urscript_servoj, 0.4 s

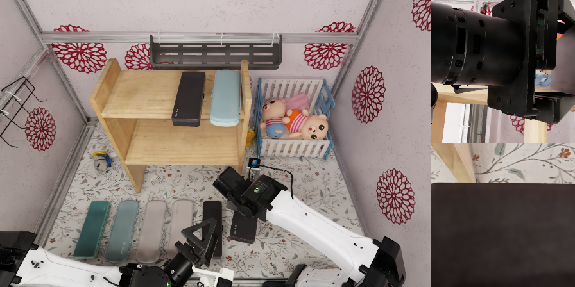R joints 48 73 65 -66 27 56, 227 -160 193, 51 -12 -85, -21 -98 1, 69. L joints -96 77 33 45 -56 89, 100 -53 267, 76 -64 3, 0 -4 -100, 91. Camera -127 -64 883, 64 0 -77, 0 -100 0
servoj([0.8403, 1.2820, 1.1401, -1.1466, 0.4633, 0.9798]) # right
rq_move(64) # right
servoj([-1.6729, 1.3361, 0.5711, 0.7827, -0.9767, 1.5451]) # left
rq_move(2) # left

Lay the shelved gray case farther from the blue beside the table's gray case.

rq_move(178) # right
servoj([-1.6056, 1.0885, 0.5998, 0.4349, -0.9605, 1.5377]) # left
rq_move(0) # left
